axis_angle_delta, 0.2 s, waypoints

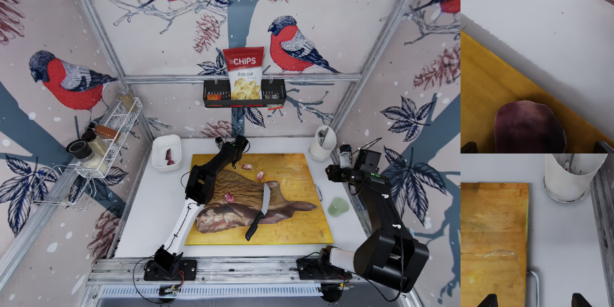R 344 -393 197, 70 0 -72, -1 -100 0, 53. L 547 111 44, 53 41 -74, 60 -80 -1, 84. Camera -126 62 876, 65 0 -76, -1 -100 -1

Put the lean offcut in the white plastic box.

right position: 0.0 0.0 0.0; rotation: 0.56 0.75 0.36 0.1; gripper: 5.3
left position: 0.3 0.2 -2.0; rotation: 0.23 0.97 -0.09 1.3; gripper: 8.5
